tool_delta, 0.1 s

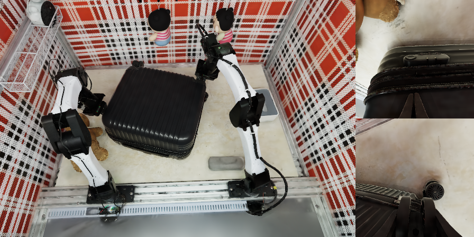R 115 749 677, -19 92 33, 95 25 -16, 46. L -329 779 479, 32 95 -3, 26 -6 96, 0. Camera 930, 0 86 50, 100 1 0

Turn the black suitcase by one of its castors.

R472471506510492483457 L452469495503485489500
